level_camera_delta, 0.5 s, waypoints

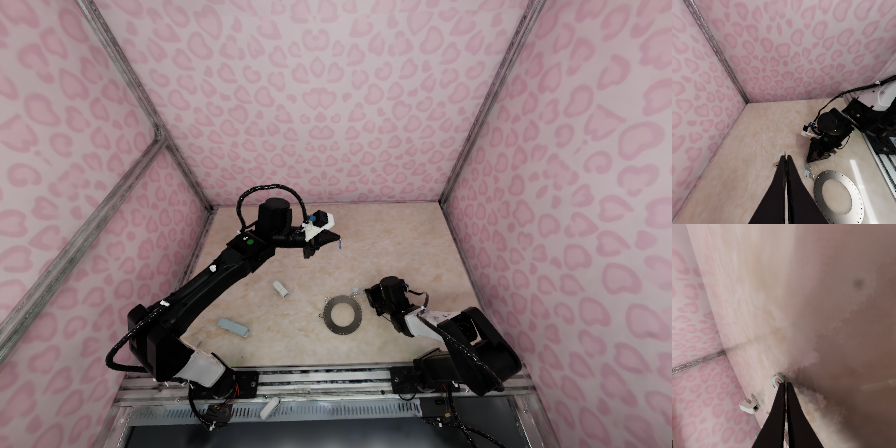R 108 869 384, -42 66 62, 34 75 -57, 3. L -10 558 408, 92 32 21, 16 19 -97, 2. Camera 888, -1 77 63, 100 1 0

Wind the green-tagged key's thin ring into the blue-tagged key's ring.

R501478496500500500497 L500500500500501497498
